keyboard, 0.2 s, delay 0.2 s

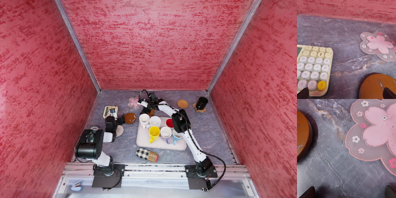R -58 913 640, -68 71 18, 27 1 96, 88. L -257 843 533, 1 37 93, 100 -9 2, 95. Camera 928, 0 76 64, 100 0 0

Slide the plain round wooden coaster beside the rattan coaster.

R> d1 r1 x1
